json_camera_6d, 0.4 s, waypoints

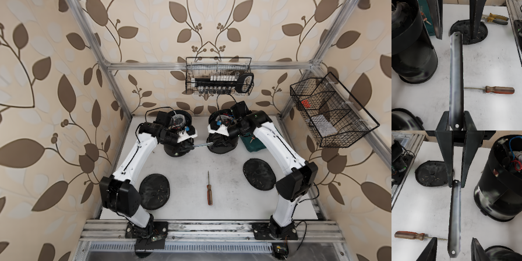R 82 54 755, -77 44 46, -8 -79 61, 34. L -21 76 767, 79 33 51, 8 78 -62, 14. Camera 909, -2 -61 -79
{"right": {"position": [0.082, 0.054, 0.755], "rotation": [-0.632, -0.433, -0.642, -0.079, -0.789, 0.610], "gripper": 0.034}, "left": {"position": [-0.021, 0.076, 0.767], "rotation": [0.606, -0.529, -0.595, 0.077, 0.782, -0.618], "gripper": 0.014}}

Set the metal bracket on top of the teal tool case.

{"right": {"position": [0.068, 0.059, 0.761], "rotation": [-0.632, -0.443, -0.636, -0.073, -0.783, 0.618], "gripper": 0.035}, "left": {"position": [-0.021, 0.076, 0.768], "rotation": [0.612, -0.527, -0.589, 0.080, 0.783, -0.617], "gripper": 0.000}}
